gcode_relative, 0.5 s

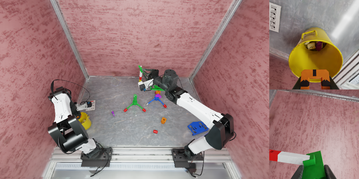R 407 2 396, 71 70 -4, -8 13 99, 33. L 207 450 161, 0 1 -100, -87 -49 0, 34. Camera -120 75 863, 63 -2 -78, 0 -100 3

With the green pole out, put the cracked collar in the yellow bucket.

T1 G91 G1 X0.0 Y0.0 Z0.0 A0.0 B0.0 C0.0 S20.0
T2 G91 G1 X-0.9 Y0.1 Z-0.3 A0.0 B0.2 C0.0 S53.3
